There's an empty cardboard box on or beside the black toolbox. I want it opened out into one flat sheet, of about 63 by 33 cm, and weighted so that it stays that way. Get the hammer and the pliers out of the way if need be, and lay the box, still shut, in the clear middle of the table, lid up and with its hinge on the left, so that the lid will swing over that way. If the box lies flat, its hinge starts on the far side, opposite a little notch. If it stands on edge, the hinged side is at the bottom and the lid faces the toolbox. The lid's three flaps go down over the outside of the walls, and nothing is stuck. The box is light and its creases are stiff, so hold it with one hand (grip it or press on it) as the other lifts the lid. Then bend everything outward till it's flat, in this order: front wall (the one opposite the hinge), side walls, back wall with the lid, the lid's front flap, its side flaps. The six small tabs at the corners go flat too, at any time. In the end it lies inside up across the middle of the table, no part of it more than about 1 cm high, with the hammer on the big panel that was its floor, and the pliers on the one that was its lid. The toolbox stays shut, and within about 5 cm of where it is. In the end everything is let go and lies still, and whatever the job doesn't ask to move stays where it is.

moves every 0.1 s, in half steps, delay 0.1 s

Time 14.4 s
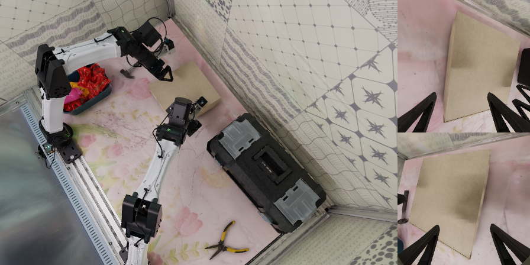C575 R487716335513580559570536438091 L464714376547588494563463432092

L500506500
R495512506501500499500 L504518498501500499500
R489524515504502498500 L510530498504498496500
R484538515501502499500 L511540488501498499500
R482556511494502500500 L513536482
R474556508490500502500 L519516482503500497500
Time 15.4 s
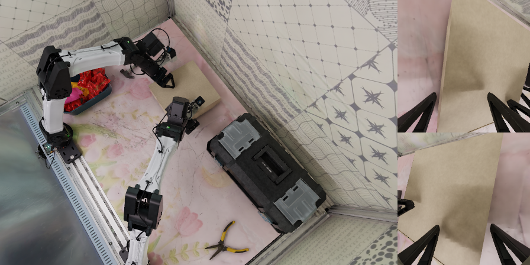C575 R485723339513579560569535437091 L465722372546589495564463432092

R473492503507488498500 L499490475501492496500
R466498478504480498500 L476488454498488496500
R456488463504474498500 L464474435498486496500
R447468442504466498500 L453466406497484494500
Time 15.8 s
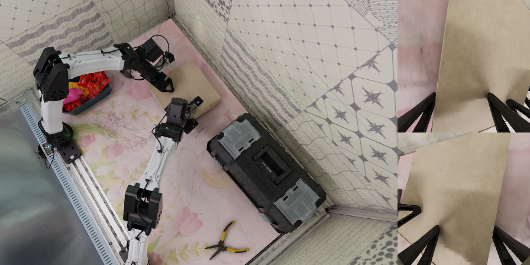C575 R484725339513578561571536440092 L462726368544590496567464435092

R444472422501460499500 L444468385494482497500
R446474416501456499500 L444476374493480499500
R450476415501456499500 L445480373492478500500
R456478417503456500500 L454482375493476499500
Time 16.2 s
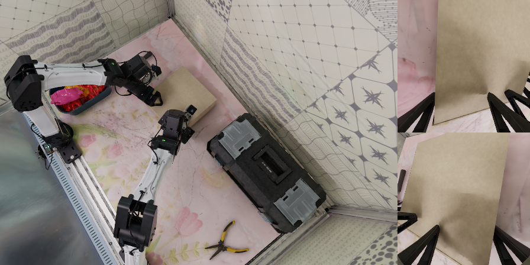C575 R478725327504579561579535450092 L450724349542591496573464442092

R456478417503456500500 L458482376491474498500
R460480416504454501500 L465482377491474498500
R463480416504454501500 L470484378491472498500
R467480417504454501500 L478486378491472498500
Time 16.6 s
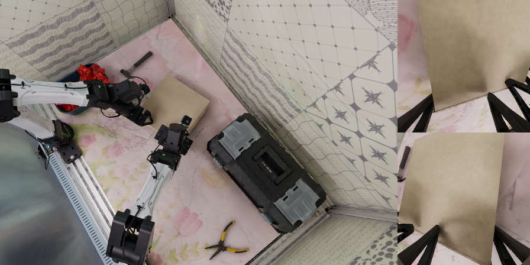C575 R474725315495580560586534461092 L442723330540592497578464448092

R470480417504454501500 L484488378491470498500
R472482415503454503500 L492488377491472498500
R473482411502454504500 L496490378491470498500
R478482408502454504500 L501492380491472498500
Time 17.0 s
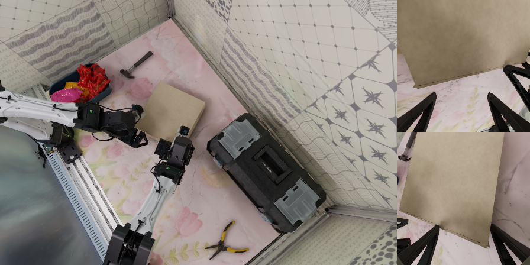C575 R473725301484580558591534478092 L438722304539592495581463456092

R480484406502454504500 L505492381492472500500
R482486403502454504500 L515494379492474500500
R482486403500452506500 L526494378493474502500
R485486403500452506500 L532496378494476503500
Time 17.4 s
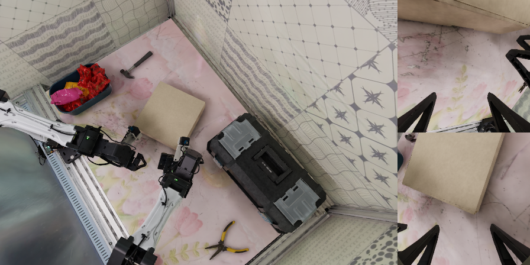C575 R476724289475580554594534493092 L439722282539592493584461462092

R486486402500452506500 L535496381496476504500
R488486397502452507500 L541498383497478506500
R488484397500454508500 L543502383499478507500
R494482403502456510500 L549504386499482507500
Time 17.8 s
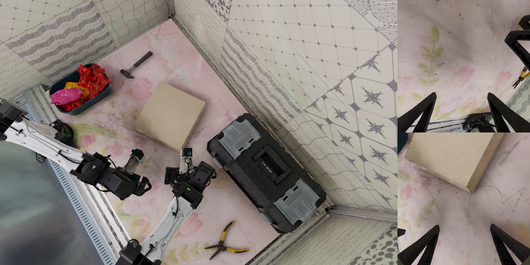C575 R481724277467581549594533509092 L446721260538592491587461469092

R498478409502460510500 L554504387500484506500
R503476428505468510500 L552502404500486506500
R504478442505474510500 L547502418500488503500
R493486456502480513500 L534502444503490503500
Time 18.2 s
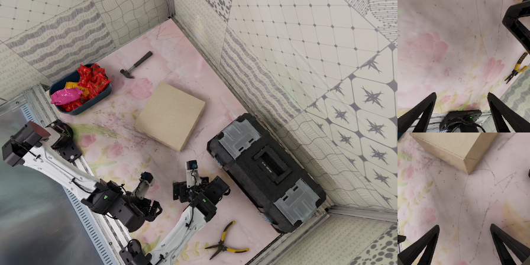C575 R487723265463581545593531521092 L457721239539591489588459476092

R484492467499486516500 L526504462503492503500
R488492486499490516500 L502506474506496503500
R493490502499494516500 L482508481506500503500
R490490505501496514500 L474510490507502504500
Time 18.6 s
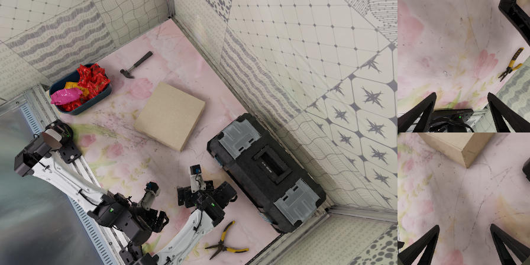C575 R491723262461581543592530525092 L462720231541591488588458479092

R480490498501496514500 L480508495506500503500
R471490490499496516500 L488508505507500504500
R470490489499496516500 L489508509507498504500
R471490490499496516500 L489508509507498504500
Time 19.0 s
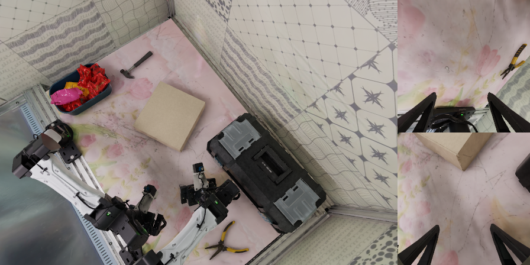C575 R493723264461581543592530526092 L460720229540591488588458479092

R471490490499496516500 L490508508506498503500
R475492491501496514500 L492508506
R481494494499498510500 L494506503
R490496496500500506500 L494506503
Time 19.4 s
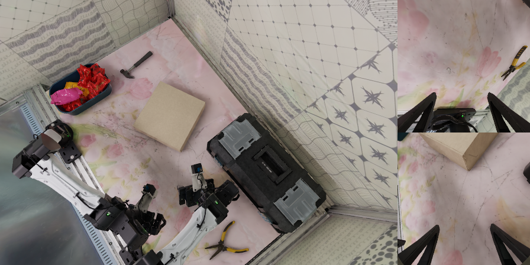C575 R491722263458580543590534527092 L460720230540591490589459479092

R494498497 L496506502
L497504500
hold
hold
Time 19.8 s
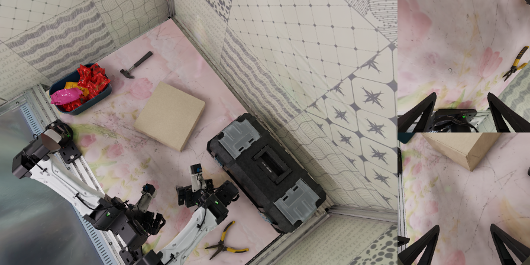C575 R490721263455578543589536527092 L459721231540591491589459478092

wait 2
L453492558516538528500
L408482617531576555500
L403458658536598562500
L421424677528604555500
L445414674518610537500
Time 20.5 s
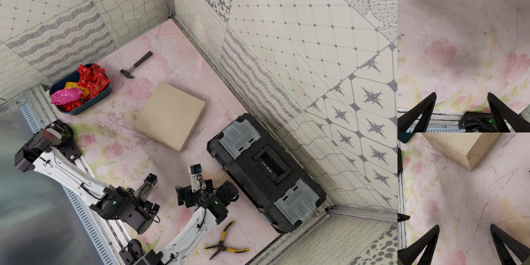C575 R489722262455578543589537527092 L450722247516599498585485450092

L461418666510616525500
R511496539503532500500 L470436667505622512500
R517492577504564501500 L473456670502624507500
R505488590506578503500 L475470668499626504500
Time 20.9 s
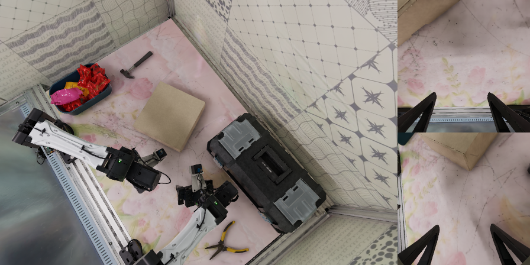C575 R489723263457578545590537521092 L447713276503600502553500415092

R494480597507576501500 L483474665497628500500
R492480587507574501500 L491476662496630499500
R496482582506574503500 L497478662494632497500
R494486578504574501500 L508482661493634499500
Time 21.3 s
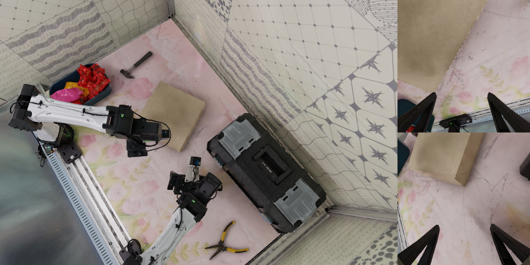C575 R483722274471578556591540491092 L444712306499600502503502400092

R493484577506574500500 L514484661493634502500
R490486577507568498500 L528490657494634503500
R488484576507564498500 L534502654493634507500
R494486578508552497500 L527508646492630512500
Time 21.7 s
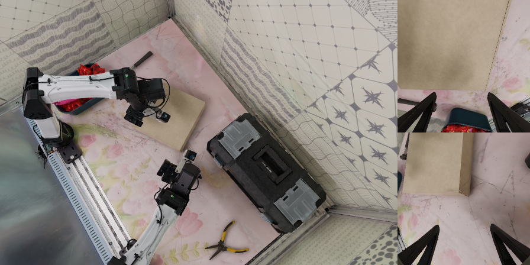C575 R476723283485579560584542466092 L447711335498600502450501414092

R500488578507542495500 L524506640489624512500
R514492580506530497500 L544508639490610499500
R524494587504520496500 L564512638491596486500
R534492587505512494500 L552546592481566480500
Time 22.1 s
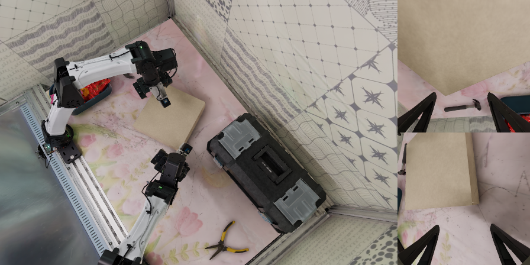C575 R472723291493579561577543453092 L456714361497600504413499450092

R535492580505508494500 L531578544465540479500
R535494577505506494500 L498582493460522491500
R537494576505506494500 L499570480466512493500
R528496555505506494500 L504542477477508493500
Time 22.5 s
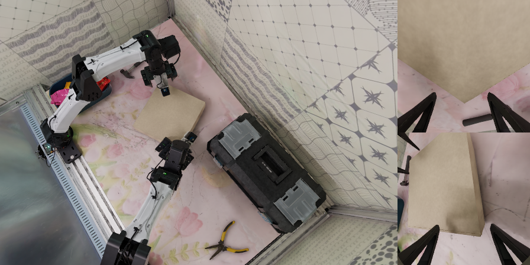C575 R476722303495578562577543452092 L458725372500600493406498466092

R522498536503506494500 L510518482484504491500
R514500518503506494500 L514504488488504489500
R515500516503506494500 L514498491491502489500
R516498518503506494500 L511498491491502492500
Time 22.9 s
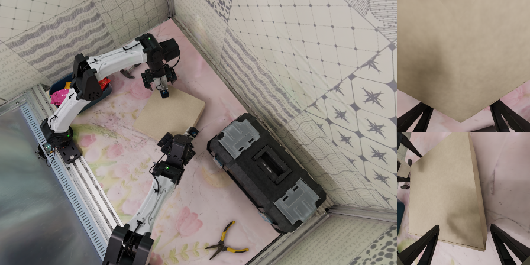C575 R478722306495578563577543453092 L458729371500599489405497468092

R516498518503506494500 L509498490491502492500
R514498518504504496500 L510494492493502493500
R509498514 L507496495494502495500
R505496510 L504496498
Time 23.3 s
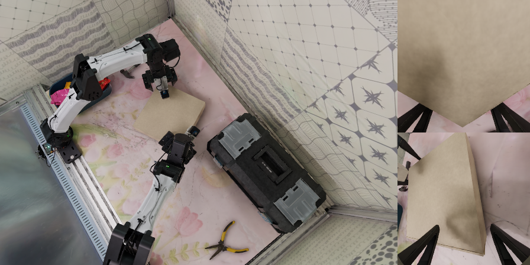C575 R479723307497578563576542451092 L459730369503599485405498469092

R503494508 L501496501
R502494507 L500498503
R500496503 L497500503
L497500503
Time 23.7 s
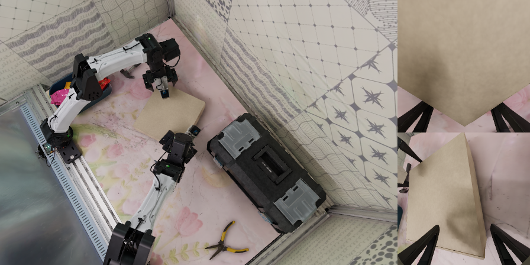C575 R480722308498577564576542451092 L460729369504599484405499470092

L496502502
L496502502
L496504499
L496504499
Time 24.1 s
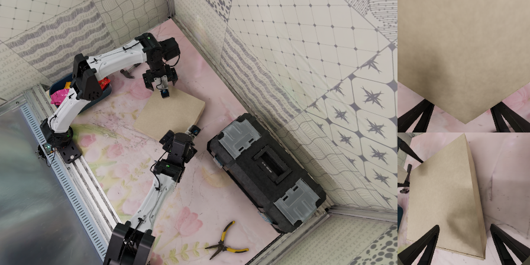C575 R480722309499577564576542451092 L460729369505599484405500470092

L496504499
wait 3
R493502502 L512502492503496497500
R485502505500498500500 L526502486505494494500
R479500500500492500500 L521500473504488490500
R470500494500486500500 L519490466505484486500
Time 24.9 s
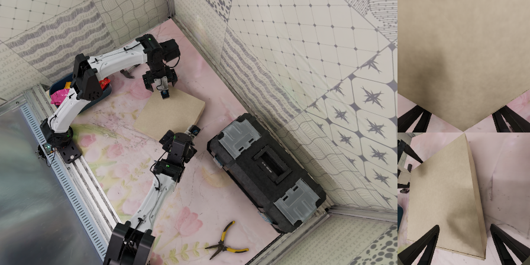C575 R480722309498577564576542451092 L459730369504599484405498469092

R472500477500480500500 L506476454502476483500
R471502460501472499500 L504456450502470477500
R473496443501466499500 L491458433497464476500
R478480437506464497500 L484458419496460475500
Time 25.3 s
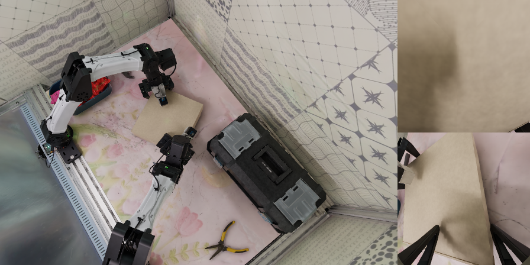C575 R476725305493578562580542456092 L454734360504598482409496458092

R485474430506462497500 L481460405495456476500
R486478423504462498500 L483462399495454476500
R484484419501460501500 L488466397496452478500
R484488416501460501500 L486468396496450480500
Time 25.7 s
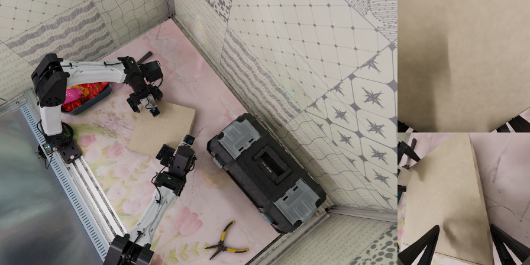C575 R476724295485577562585541469092 L444733344510597479419496442092

R487490416500458503500 L492470393499448483500
R486490414500458503500 L494472393501446484500
R487488416502456504500 L499474391502446486500
R487490413502456504500 L502476394502446486500
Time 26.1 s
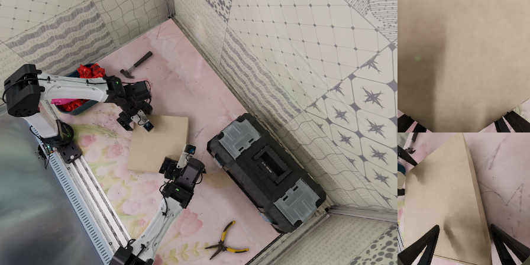C575 R478724285478578559589541480092 L437732328514597480431495428092

R488488414502456504500 L506478398505444486500
R490488413500458506500 L510480396505444486500
R493486415502458507500 L514480394505444486500
R496482421502458507500 L520480394502444486500
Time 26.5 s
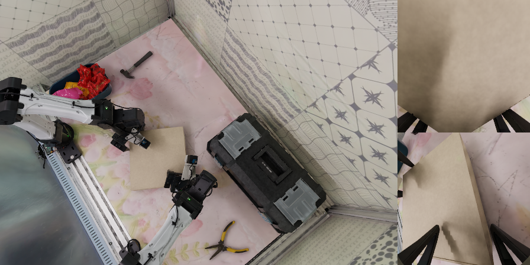C575 R481724272468579553591541495092 L432731306517597485448496415092

R502478429505458507500 L524482395502444486500
R506480433505458507500 L528480394501446484500
R508488434501462511500 L534480393501452484500
R510492439499466513500 L544480392501456484500
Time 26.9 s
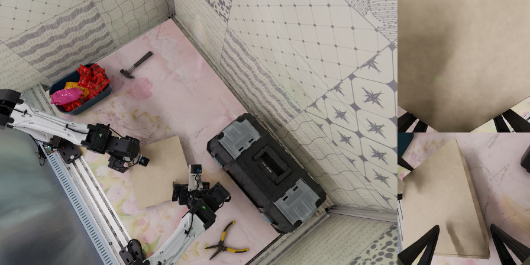C575 R488722263463579549592538509092 L431731287518598491464498407092

R507492450501472514500 L553482402501464484500
R506490460502478513500 L551482414499472483500
R499490472501484514500 L542482438498480485500
R496490480499490513500 L539480454498488485500
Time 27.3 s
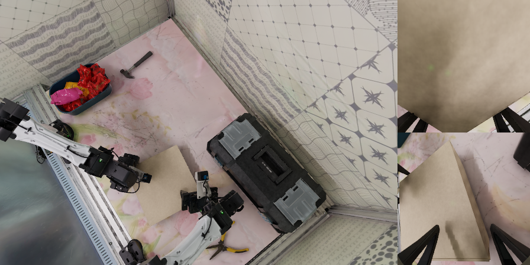C575 R495723257458579545591538519092 L434731271520598494475499403092

R487490488499494513500 L534480471498492485500
R481490488499496513500 L530480481499494486500
R477492490498496514500 L526482486499494486500
R477492490498498514500 L526482489498496487500
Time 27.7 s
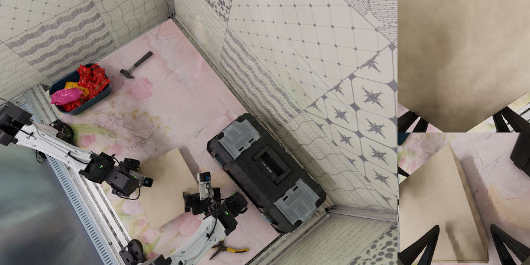C575 R496723256457579545590537521092 L436731268521598494477499403092

R478492491498498514500 L526482489498496487500
R478492491498498514500 L525482487498498487500
R480492493499498513500 L523484489498498487500
R484492494499498510500 L518488492499498489500
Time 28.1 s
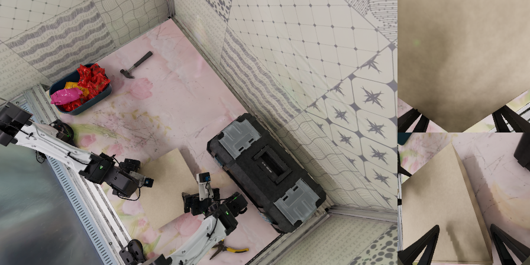C575 R495722255455578544589539522092 L437730267522597495479500402092

R490494496500500506500 L514490496500498492500
R496496499 L510492498498500493500
L507494498
L504494498
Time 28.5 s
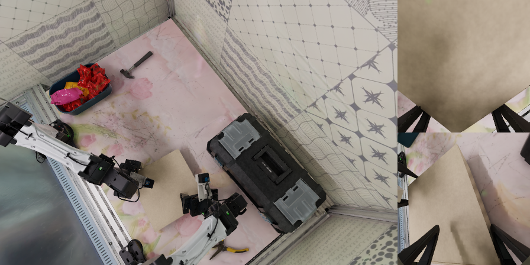C575 R494722255452576544588543522092 L438730266526597495479500402092

L500494500
L499496501
L499496501
L499496501
L497496500
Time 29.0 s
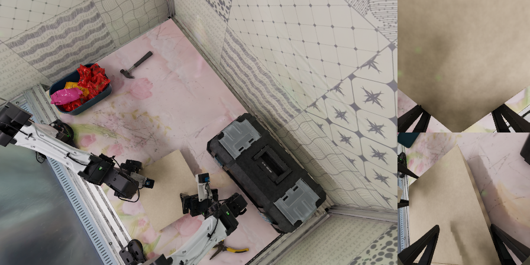C575 R494721255452576544588543522092 L439729266527596495480500402092

L497500500
L494502500
L493504502
L493504502
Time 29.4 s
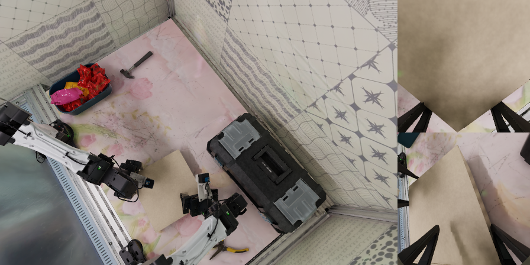C575 R494721255452576544588543522092 L439728266528596494479500402092

R518486465500512518500 L488462495487502496500
R535472432498522538500 L482420487471504490500
R552476412497542551500 L504414504450488493486
R551488411499552558500 L528430525436474499486
R518496433498556562491 L547474553430462512479
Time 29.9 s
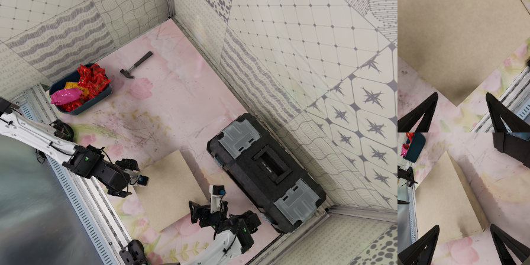C575 R503719245451570552584554506092 L440716266535592480480486403082

R499498453498556562491 L547502556427458521486
R479496473499556564487 L548502548423458522480
R465500479498558568492 L555500544422460521487
R462502485498560571489 L558502547420458523480
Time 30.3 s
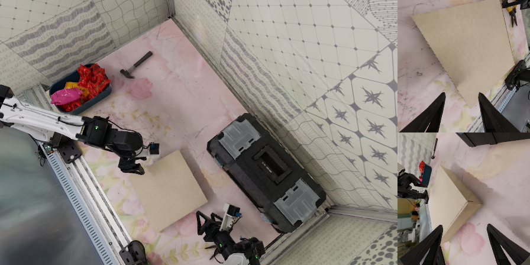C575 R505720236451556567564575484078 L449714280538583460506455411056

R468500487498562568493 L565496548419458521486
R464498489496554558492 L567498560431458516479
R455496487497546548495 L567506572443460513486
R471490493497530530500 L546504547461474508493
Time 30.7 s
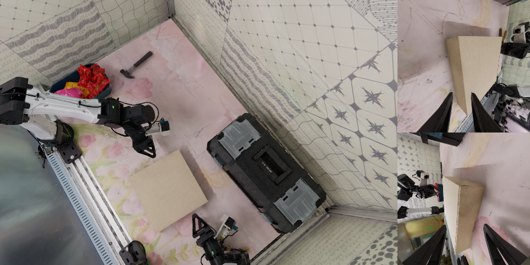C575 R498722232456541580528591468066 L457716292543572445532431435030

R490488499501518514500 L528502517473488506500
R506490503502508504500 L515496492483498504500
R503492503 L512496484487502502500
R501492501 L511500488490502502500
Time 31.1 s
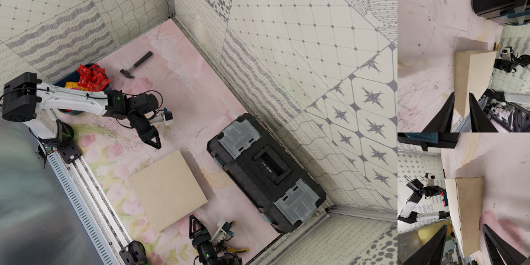C575 R495722231459538583516593466065 L460717298547567442539426446027

R500492500 L509502490492502503500
R500494500 L508504491493500502500
R500494500 L504502496
R499496499
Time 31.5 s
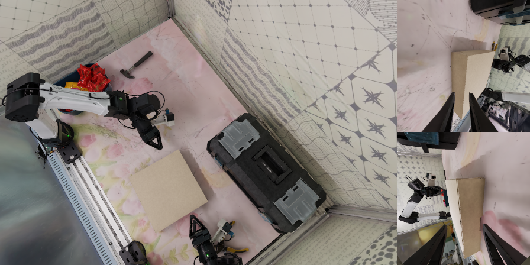C575 R495721232460537584516593466065 L461716297546565440539424448027

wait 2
L499504501
L499504501
L499504501
L499504501
L497504500
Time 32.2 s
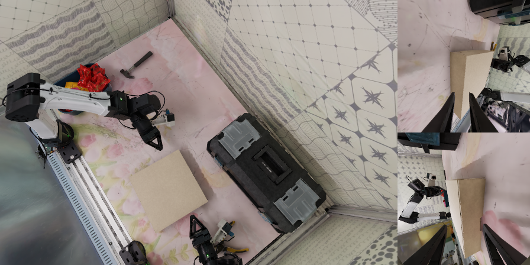C575 R496721231460537584516593466065 L462716297546564439539423449027

L497504500
L497504500
R494506503 L510516482501502501500
R489512506 L521530465
